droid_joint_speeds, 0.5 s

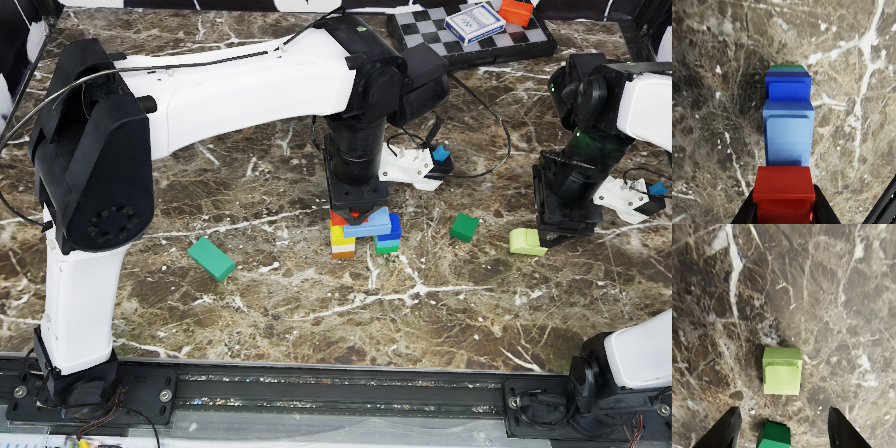R joints 7 84 54 -60 0 101, 234 -277 68, -1 1 -100, -100 9 1, 56. L joints -55 116 101 -75 -1 26, 225 -12 108, 0 1 -100, -99 -15 0, 31. Camera -152 -1 689, 52 2 -86, 3 -100 0

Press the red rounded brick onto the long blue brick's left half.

[0.00, 0.00, 0.00, 0.00, 0.00, 0.00, 0.39, 0.00, 0.00, -0.02, 0.02, 0.00, 0.00, 1.00]
